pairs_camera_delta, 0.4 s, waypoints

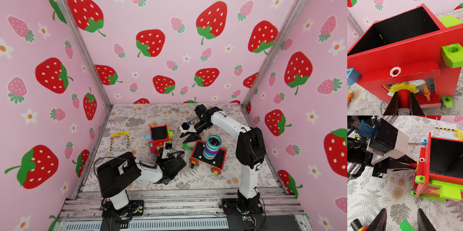R 57 137 815, -77 60 23, -37 -70 61, 41. L -73 211 854, -28 -50 82, 93 8 37, 14. Camera 863, 1 -67 -74

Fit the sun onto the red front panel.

R: position x=+0 y=+0 z=+0 grip=+1 | L: position x=+0 y=+2 z=+2 rotation rx=-1.0 ry=-3.3 rz=+3.0 grip=-14
